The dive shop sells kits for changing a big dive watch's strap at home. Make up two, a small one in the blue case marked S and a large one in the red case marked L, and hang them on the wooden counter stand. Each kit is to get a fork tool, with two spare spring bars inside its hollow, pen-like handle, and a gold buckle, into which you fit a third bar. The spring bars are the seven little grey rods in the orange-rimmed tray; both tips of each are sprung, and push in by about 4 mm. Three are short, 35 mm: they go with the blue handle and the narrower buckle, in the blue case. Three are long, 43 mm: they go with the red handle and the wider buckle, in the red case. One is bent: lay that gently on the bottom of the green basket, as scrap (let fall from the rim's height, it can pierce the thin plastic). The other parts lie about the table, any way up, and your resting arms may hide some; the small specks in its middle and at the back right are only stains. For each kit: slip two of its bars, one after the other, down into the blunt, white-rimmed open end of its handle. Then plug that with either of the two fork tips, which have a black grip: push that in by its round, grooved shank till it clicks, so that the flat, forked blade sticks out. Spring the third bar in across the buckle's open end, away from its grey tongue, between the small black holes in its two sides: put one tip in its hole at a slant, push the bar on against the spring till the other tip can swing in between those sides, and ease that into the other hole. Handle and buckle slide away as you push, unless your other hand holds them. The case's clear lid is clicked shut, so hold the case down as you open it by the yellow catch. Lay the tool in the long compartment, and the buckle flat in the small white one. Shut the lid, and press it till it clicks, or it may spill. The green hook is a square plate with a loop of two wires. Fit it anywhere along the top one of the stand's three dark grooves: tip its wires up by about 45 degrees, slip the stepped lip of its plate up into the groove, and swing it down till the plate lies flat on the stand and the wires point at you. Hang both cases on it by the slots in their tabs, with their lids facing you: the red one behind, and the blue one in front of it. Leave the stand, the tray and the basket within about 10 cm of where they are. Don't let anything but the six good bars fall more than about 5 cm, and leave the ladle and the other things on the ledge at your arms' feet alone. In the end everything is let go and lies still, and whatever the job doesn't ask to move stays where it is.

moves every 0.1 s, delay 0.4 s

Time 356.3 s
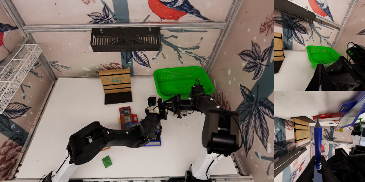C550 R530678371406527521478502402013 L529666371529496596591470471004

L501502500
L501502500
hold
hold
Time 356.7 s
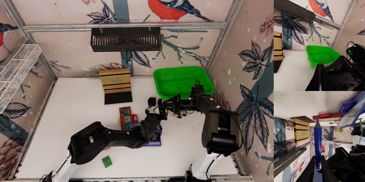C550 R530678371406528521478502402013 L529666371529495596591469471004

hold
hold
hold
hold
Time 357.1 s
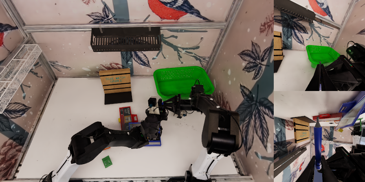C550 R530678371406528522478502402013 L529667371529495596591470471004

L501500500500501500514
L501500500500501500508
L501500500500501500506
hold
hold
